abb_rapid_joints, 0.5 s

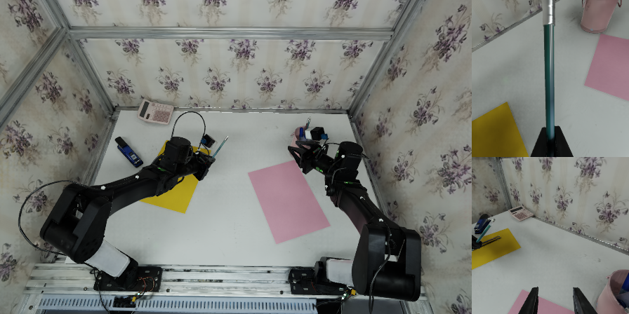R joints -7 78 39 21 -45 -10, 379 -223 210, 74 64 -20, 64 -77 -5, 31. L joints -28 92 50 7 15 12, 374 61 129, 60 -58 -55, -72 -69 -5, 4. Camera -118 -30 868, 57 0 -82, 1 -100 1
T_ROB_R: MoveAbsJ [-6.7,77.9,38.6,20.8,-45.5,-9.6], vmax, fine, tool0;
T_ROB_R: g_MoveTo 31.1;
T_ROB_L: MoveAbsJ [-27.6,91.8,50.1,7.3,14.5,12.2], vmax, fine, tool0;
T_ROB_L: g_MoveTo 3.6;

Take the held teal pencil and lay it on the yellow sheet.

T_ROB_R: MoveAbsJ [-25.2,101.9,68.4,-22.7,-68.5,-83.3], vmax, fine, tool0;
T_ROB_R: g_MoveTo 32.2;
T_ROB_L: MoveAbsJ [-16.5,100.6,70.4,-37.7,2.3,-1.8], vmax, fine, tool0;
T_ROB_L: g_MoveTo 0.0;
